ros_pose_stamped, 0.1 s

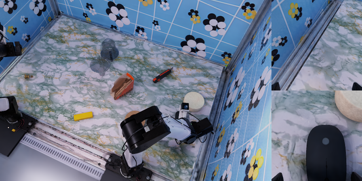R 280 -440 36, 57 25 -78, 34 -94 -6, 83. L 260 454 190, 66 38 -65, 49 -87 -1, 93. Camera -190 -422 1011, 49 21 -85, 40 -92 0
right_pose: {position: {x: 0.2804, y: -0.4401, z: 0.0361}, orientation: {x: -0.932, y: -0.153, z: -0.317, w: 0.083}}
right_gripper: {position: 0.0833}
left_pose: {position: {x: 0.2601, y: 0.4536, z: 0.1900}, orientation: {x: -0.879, y: -0.231, z: -0.402, w: 0.110}}
left_gripper: {position: 0.0928}

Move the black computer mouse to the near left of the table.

right_pose: {position: {x: 0.2956, y: -0.4461, z: 0.0344}, orientation: {x: -0.927, y: -0.166, z: -0.331, w: 0.063}}
right_gripper: {position: 0.0825}
left_pose: {position: {x: 0.2601, y: 0.4536, z: 0.1900}, orientation: {x: -0.879, y: -0.232, z: -0.403, w: 0.110}}
